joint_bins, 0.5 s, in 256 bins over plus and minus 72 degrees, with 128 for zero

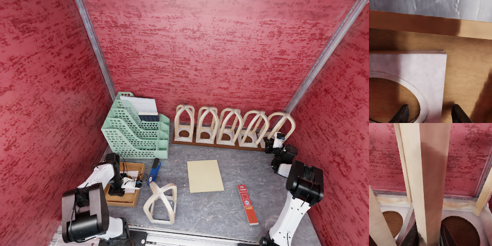R joints -23 130 71 49 -29 -4, 575 -456 102, 98 12 -15, 12 -99 1, 21. L joints 21 83 44 -50 0 104, 204 382 23, 0 -1 -100, -99 -12 0, 45. Camera -78 53 872, 69 4 -72, 9 -100 3

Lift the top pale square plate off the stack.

128 128 128 128 129 128 116 128 128 128 128 128 128 0
